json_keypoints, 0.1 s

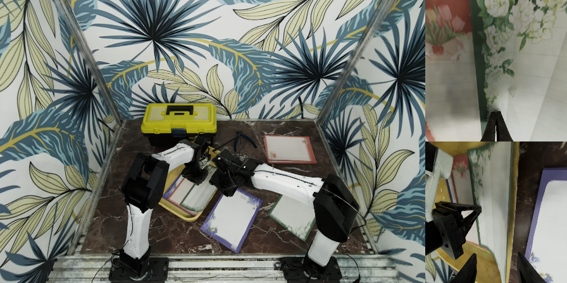R 275 32 110, 24 40 -89, -46 -75 -47, 46. L 335 111 22, -7 -12 -99, -49 -86 14, 0. Camera -112 55 883, 62 -1 -78, -1 -100 1
{"right": {"points": [246.4, -16.0, 216.5, 290.4, 56.9, 125.7, 259.8, 7.0, 94.9]}, "left": {"points": [342.9, 125.1, 140.4, 329.8, 102.3, 22.9, 339.7, 119.5, 20.2]}}

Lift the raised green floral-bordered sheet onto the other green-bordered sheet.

{"right": {"points": [249.6, -15.9, 207.3, 292.0, 56.4, 115.1, 260.7, 5.2, 85.0]}, "left": {"points": [337.8, 119.5, 133.7, 319.6, 94.6, 17.3, 329.5, 111.6, 13.8]}}
